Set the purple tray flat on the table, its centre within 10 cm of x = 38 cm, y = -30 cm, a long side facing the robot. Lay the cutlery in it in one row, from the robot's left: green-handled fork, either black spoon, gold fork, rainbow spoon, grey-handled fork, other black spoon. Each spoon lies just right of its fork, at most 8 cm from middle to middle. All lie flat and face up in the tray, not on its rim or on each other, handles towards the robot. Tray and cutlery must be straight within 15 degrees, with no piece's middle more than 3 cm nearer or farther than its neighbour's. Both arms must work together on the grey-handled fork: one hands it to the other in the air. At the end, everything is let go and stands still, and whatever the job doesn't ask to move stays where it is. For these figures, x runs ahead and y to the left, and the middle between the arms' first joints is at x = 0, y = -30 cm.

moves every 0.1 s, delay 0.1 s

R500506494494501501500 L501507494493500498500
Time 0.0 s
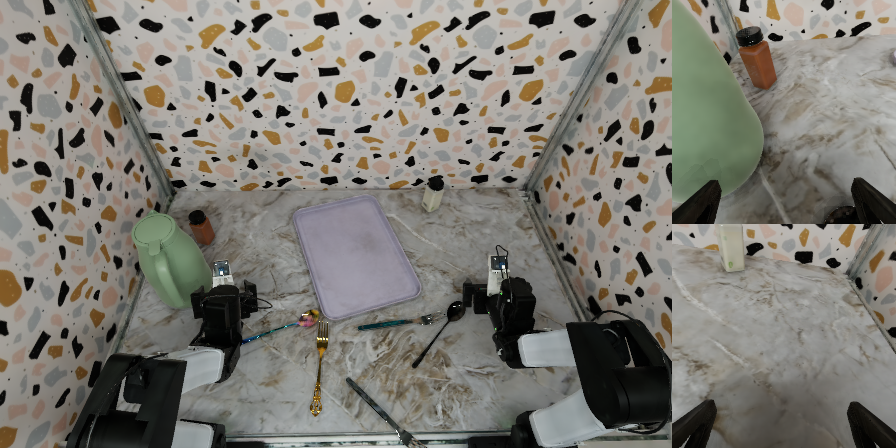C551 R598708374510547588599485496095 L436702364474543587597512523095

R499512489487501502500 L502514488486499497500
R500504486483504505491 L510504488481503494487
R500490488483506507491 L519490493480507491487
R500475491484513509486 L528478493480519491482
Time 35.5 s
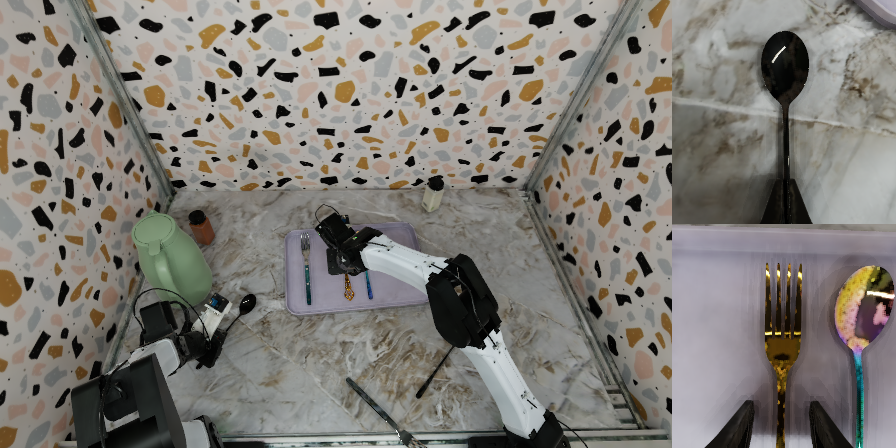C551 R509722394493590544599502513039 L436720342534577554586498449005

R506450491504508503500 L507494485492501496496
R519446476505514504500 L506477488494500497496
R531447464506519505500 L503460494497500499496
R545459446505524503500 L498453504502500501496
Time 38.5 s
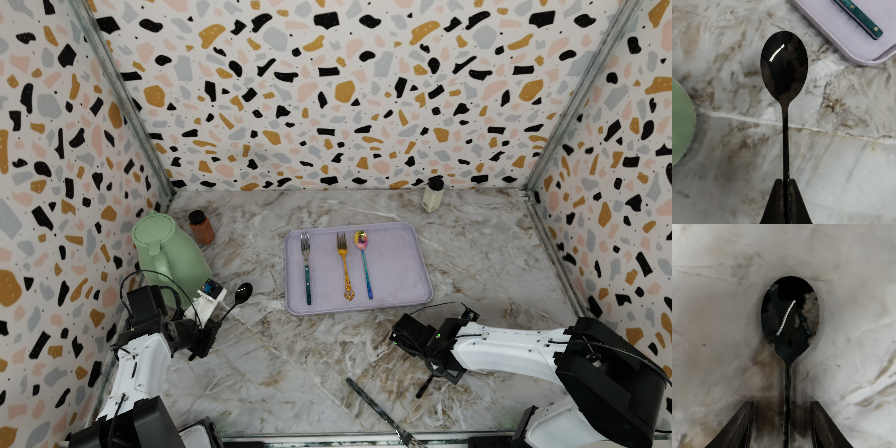C551 R568722331528588538576504435039 L436705341534578553586497449005

R503501497
R503501497
R503501497
R502501497
R502501497
R502501497
R502501497
R502501497
R502501497
R502501497
R502501497
R502503497499500500461 L500499511501490500496
R502504497499500500461 L500498523501481501496
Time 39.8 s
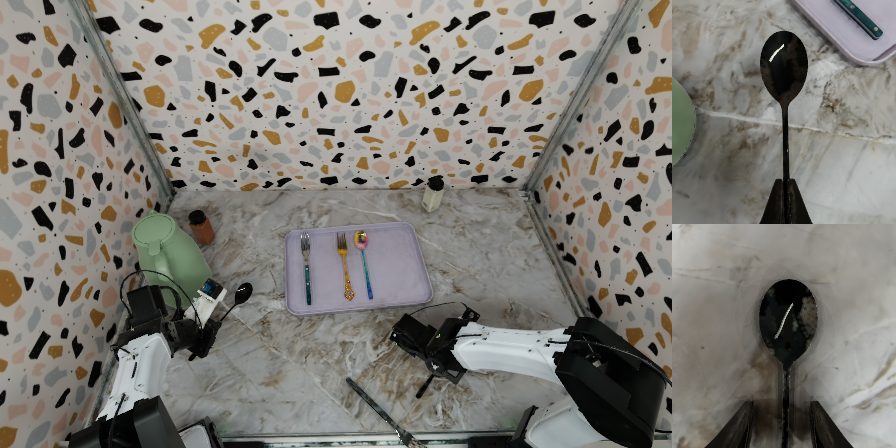C551 R569722332529587539576504435010 L438704343533577554587496451005

R501504497499500500483 L514498533501475501496
R500504496 L524500537501472501496
R500504496 L538503541500471500496
R500504496 L543505545500469500496
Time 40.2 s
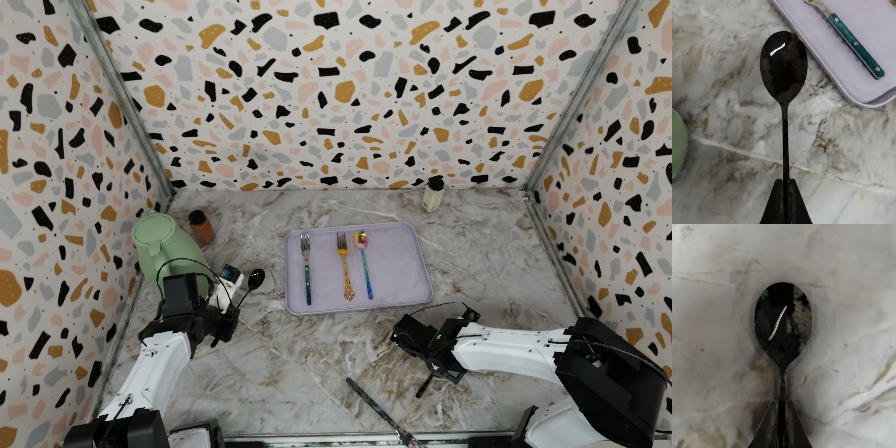C551 R569722332529587539576504435004 L453705352526578556593496463005

R505496492496500498497 L545504550499467501496
R510488488494500496497 L545496556503465502496
R507472490495500497497 L545492560505465502496
R500457497498500500497 L545493558505466503496
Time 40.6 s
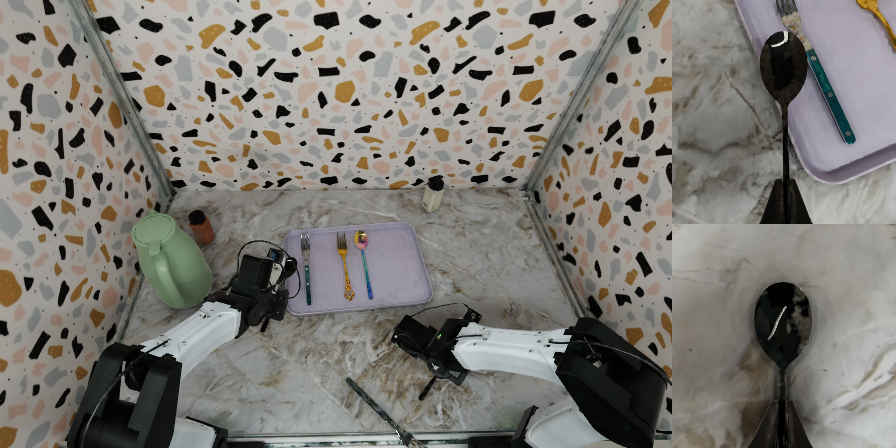C551 R573721328534588533576495435004 L476706367514581557598496482005

R490451508504500505497 L547495558506469502496
R485453514507500507497 L549496557506473502496
R490468510506500505497 L535505546506478502496
R493479507504500503497 L522514535505483502496
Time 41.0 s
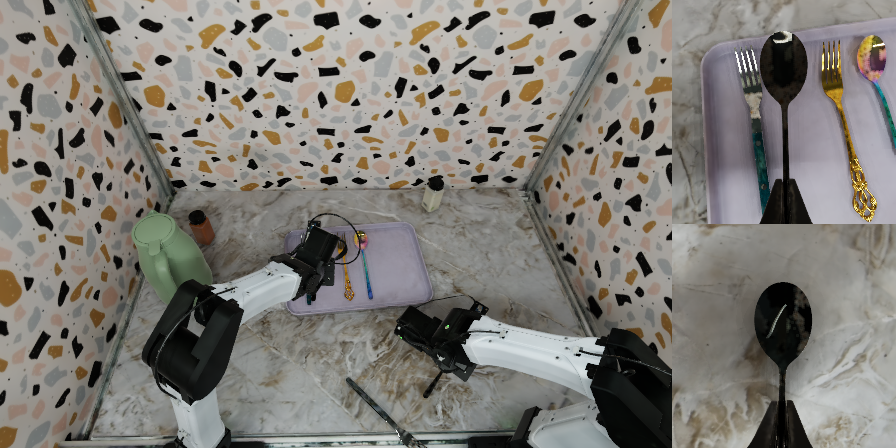C551 R571712329531589534576498435004 L496704384506577563600493498005

R493485507504500503497 L499530517502487505496
R491485509505500504497 L489539508500490506496
R490485511506500505497 L486535505500492506496
R489485511506500505497 L486528505501494505496
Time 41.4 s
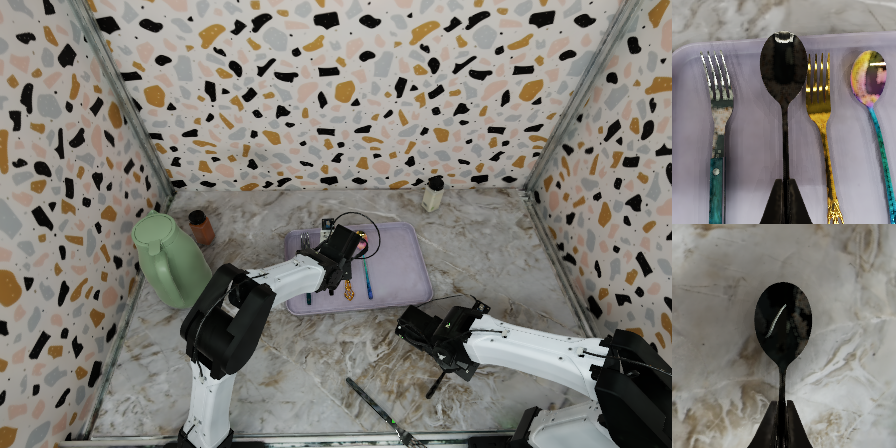C551 R572711328532589533576496435004 L499713386501578562600494505005

R491487510506500504497 L486523503502495505496
R494491507504500503497 L486522502502495505496
R498496504 L486519502501495506496
R500498502 L486515503501495506496
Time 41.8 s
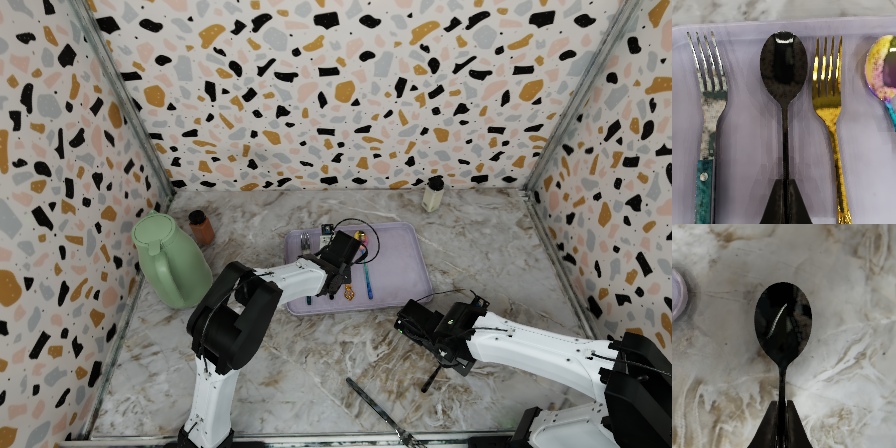C551 R569708330529589536576502435004 L498717386501579562600494506005

R500499502 L487512503501496506496
R500499502 L487509503502496505496
R500499502 L487509503502496505496
L487509503501496505496
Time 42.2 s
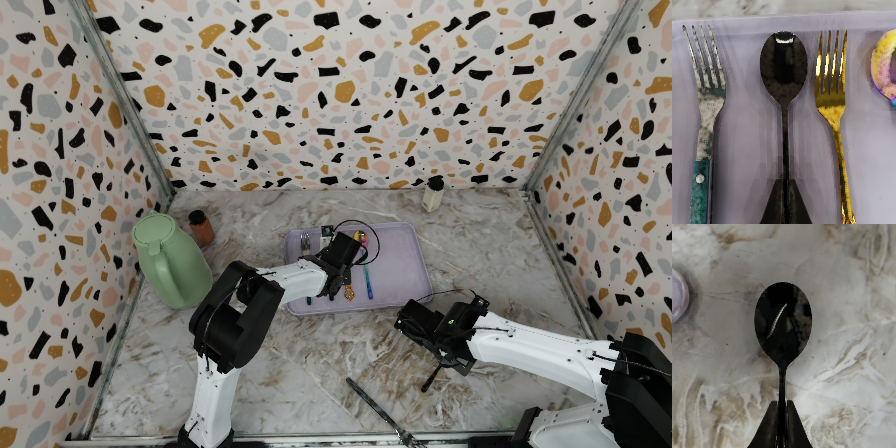C551 R569708330529589536576502435004 L498717387500578563600494506005

L487509502501496505496
L490507501500497504496
L493503500500498503496
L496501500
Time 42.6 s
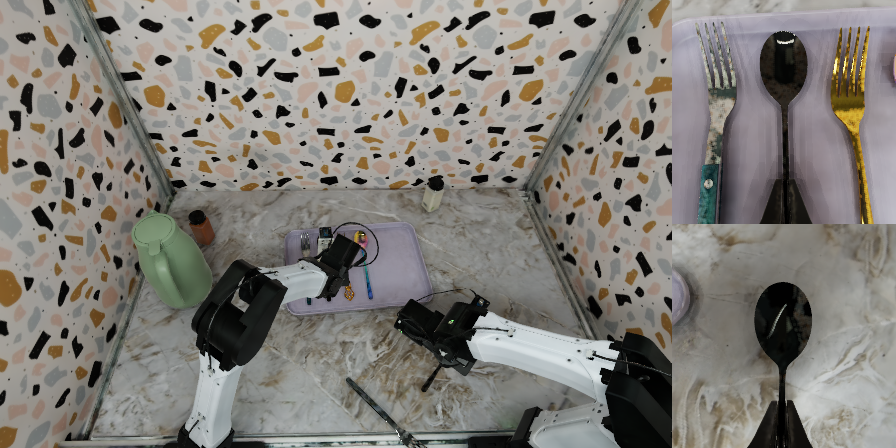C551 R569708331529588537576502435004 L496719387495577563600498509005

L498501499
hold
hold
hold
L500501499
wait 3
R490500518500489500497 L501500499500500500536
R480499536500478500497 L501499499500500500536
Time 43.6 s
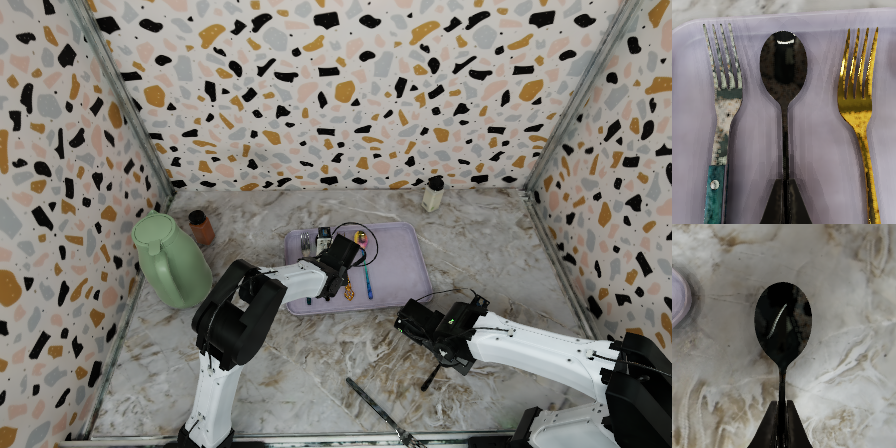C551 R569708332528588537577502436004 L495719387494577563600499510015

R474498560500470500497 L501499500500500499525
R472501573499466499497
R471503581498463499497 L501491493497502500500
R468505583497461499497 L501483487495503502500
